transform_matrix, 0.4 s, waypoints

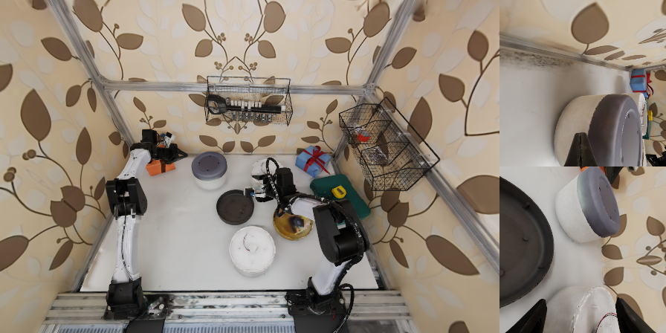R 426 -104 132, 62 65 -45, 61 -4 79, 67. L 624 239 116, 45 -70 -55, -11 -66 75, 0. Camera -117 -52 863, 66 -3 -75, -3 -100 2
right matrix: -0.492 0.614 0.617 0.426 0.762 -0.039 0.647 -0.104 0.421 0.788 -0.449 0.132; gripper: 0.067
left matrix: 0.886 -0.113 0.449 0.624 0.272 -0.657 -0.703 0.239 0.375 0.745 -0.551 0.116; gripper: 0.000

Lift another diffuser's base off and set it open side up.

right matrix: -0.877 0.006 0.481 0.502 0.479 0.116 0.870 -0.008 -0.050 0.993 -0.104 0.154; gripper: 0.075
left matrix: 0.898 -0.090 0.430 0.622 0.271 -0.657 -0.704 0.233 0.346 0.748 -0.566 0.111
